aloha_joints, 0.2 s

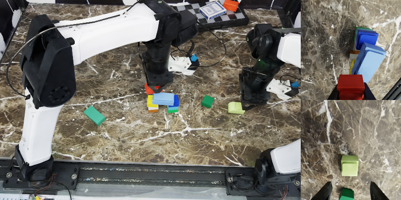R joints 7 84 53 -60 0 102, 233 -278 70, 0 0 -100, -99 10 0, 54. L joints -52 119 107 -79 -1 24, 246 -5 115, -2 2 -100, -97 -25 1, 31. Camera -152 -1 689, 52 2 -86, 3 -100 0
[-0.911, 2.083, 1.872, -1.381, -0.013, 0.418, 0.33, 0.117, 1.460, 0.933, -1.042, -0.001, 1.774, 0.59]

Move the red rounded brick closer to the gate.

[-0.941, 2.037, 1.805, -1.328, -0.015, 0.505, 0.00, 0.117, 1.461, 0.933, -1.042, -0.001, 1.774, 0.59]
